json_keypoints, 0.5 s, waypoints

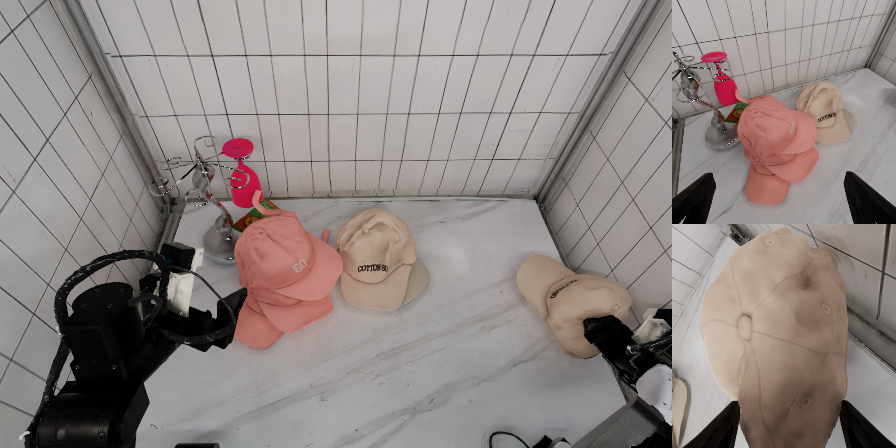R 243 -492 119, 71 -10 -69, -57 -66 -49, 72. L 215 246 384, 86 -35 -38, -38 -93 0, 91. Camera -96 61 903, 64 0 -77, -1 -100 0
{"right": {"points": [157.3, -480.8, 202.4, 268.9, -461.6, 141.6, 216.9, -522.8, 96.5]}, "left": {"points": [112.2, 288.0, 429.4, 193.9, 194.7, 383.5, 236.0, 297.7, 384.0]}}

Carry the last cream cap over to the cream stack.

{"right": {"points": [160.5, -483.2, 207.2, 271.3, -467.0, 147.6, 226.6, -522.6, 106.3]}, "left": {"points": [112.1, 288.0, 429.8, 194.0, 194.9, 383.8, 235.9, 297.8, 384.3]}}
